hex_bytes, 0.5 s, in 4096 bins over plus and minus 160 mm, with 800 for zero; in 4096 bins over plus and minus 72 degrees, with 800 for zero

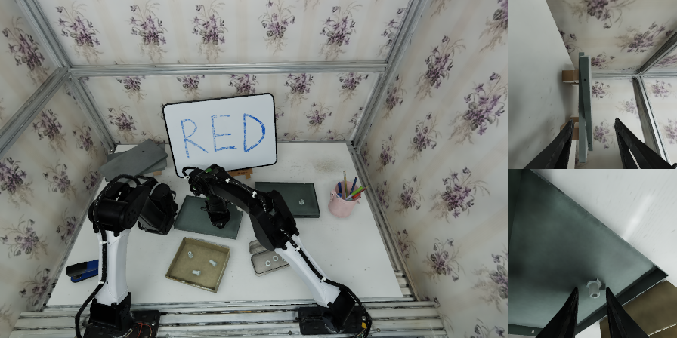R -122 840 462, 1 100 -7, 39 -7 -92, 33. L -430 782 600, -75 1 66, 0 -100 2, 50. Camera 863, 0 76 65, 100 0 0

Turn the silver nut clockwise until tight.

8047FF7F67F57F02BCA0D800800800800800800732
